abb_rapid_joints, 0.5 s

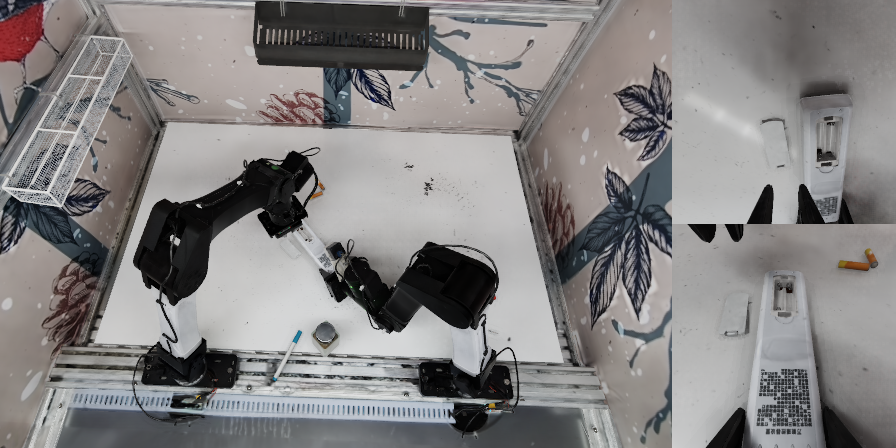R joints 54 113 27 56 13 6, 265 4 12, 66 56 -50, 65 -76 0, 49. L joints -30 110 84 -59 0 -66, 327 117 83, 6 -2 -100, 58 -81 6, 18. Camera -134 -8 945, 49 0 -87, 4 -100 2
T_ROB_R: MoveAbsJ [53.8,113.3,27.0,56.1,12.9,6.3], vmax, fine, tool0;
T_ROB_R: g_MoveTo 48.7;
T_ROB_L: MoveAbsJ [-29.5,109.9,84.1,-58.8,0.0,-65.5], vmax, fine, tool0;
T_ROB_L: g_MoveTo 17.6;

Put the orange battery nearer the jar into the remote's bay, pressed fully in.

T_ROB_R: MoveAbsJ [53.8,114.0,26.3,51.3,12.7,6.0], vmax, fine, tool0;
T_ROB_R: g_MoveTo 25.4;
T_ROB_L: MoveAbsJ [-25.9,127.8,113.0,-63.6,6.0,-3.8], vmax, fine, tool0;
T_ROB_L: g_MoveTo 20.2;
